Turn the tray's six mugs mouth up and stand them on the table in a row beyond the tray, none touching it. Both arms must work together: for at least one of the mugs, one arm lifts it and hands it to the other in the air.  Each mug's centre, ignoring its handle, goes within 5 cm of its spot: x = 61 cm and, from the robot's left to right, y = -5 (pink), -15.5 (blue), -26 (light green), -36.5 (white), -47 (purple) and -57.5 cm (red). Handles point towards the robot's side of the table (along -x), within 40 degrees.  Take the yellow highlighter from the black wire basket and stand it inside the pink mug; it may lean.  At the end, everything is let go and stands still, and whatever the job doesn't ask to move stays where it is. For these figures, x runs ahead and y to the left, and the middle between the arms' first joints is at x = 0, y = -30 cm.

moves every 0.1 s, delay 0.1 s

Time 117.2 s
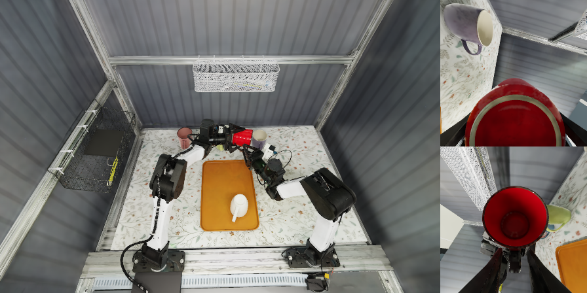C551 R531675394446493584502599510037 L533674408597513521507404526086

hold
hold
R501500500500500500464
R501500500500500500464
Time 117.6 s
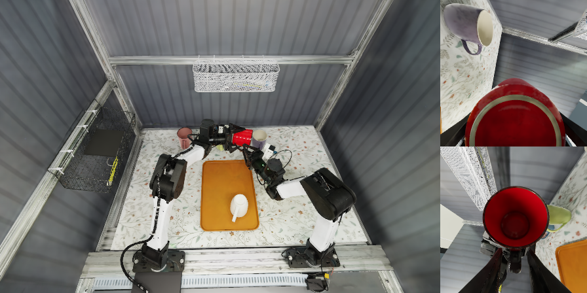C551 R531675394446493584502599510026 L533674408597513521507404526086

R500500500500500500486
R500499499500500500488
R500499499500500500487
R500499500500500500487
L500501500499501501514
L500501500499501501505
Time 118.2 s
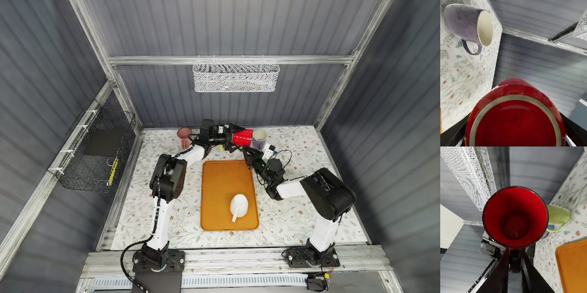C551 R531675394446493584502600510014 L533674408597513521507404526086

R500498500 L497501500499501501505
R501495500 L494501500
R506490500 L484499499
R510486500503500501490 L473498499501500501500
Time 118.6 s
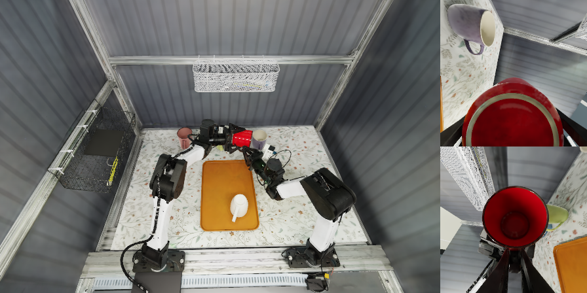C551 R531677394445495584503600508014 L533675408597514520508404527090

R518481504503502498490 L468497497504499504500
R527473507505503495490 L467492496509498508500
R532467512507505489490 L481488487514499513500
R533466516508506484490 L495490478517500517500
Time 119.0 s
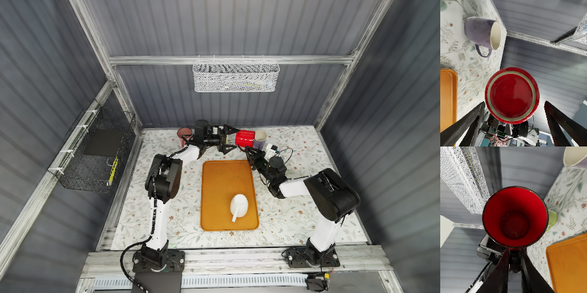C551 R538680397449505586512599501015 L524674408596518523513403521090

R530465519509505481490 L506503468515500521500
R528463521510503479490 L513517462513500524500
R529462520510502477490 L516526457511501526500
R531464519509502476490 L514528457511502527500
